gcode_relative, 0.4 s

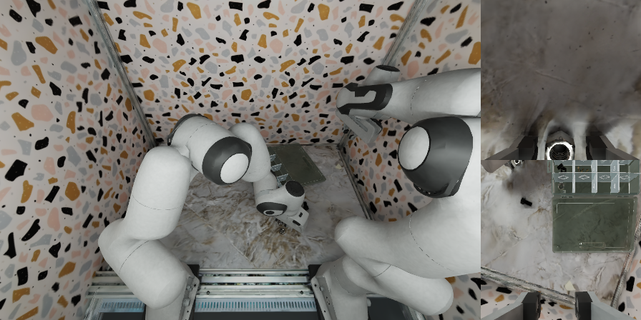R 502 -404 322, 0 1 -100, 94 33 1, 27. L 243 -133 14, -1 0 -100, -57 -82 0, 38. Camera -131 68 894, 65 -1 -76, 0 -100 1

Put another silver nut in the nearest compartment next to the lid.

T1 G91 G1 X0.0 Y0.0 Z0.0 A0.0 B0.0 C0.0 S27.7
T2 G91 G1 X0.2 Y0.3 Z-0.2 A0.0 B0.0 C0.0 S38.7
